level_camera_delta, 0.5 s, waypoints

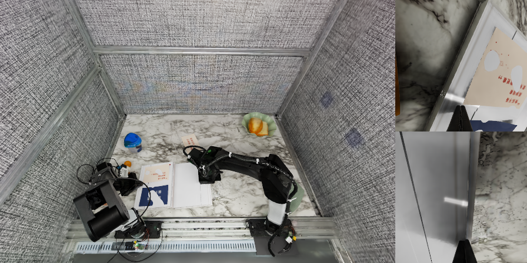R 69 802 340, 4 100 1, 100 -4 6, 0. L -284 833 337, 46 82 33, 70 -57 44, 0. Camera 868, 1 77 64, 100 -2 0

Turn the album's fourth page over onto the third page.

R492504501500502500500 L503505493496501500500
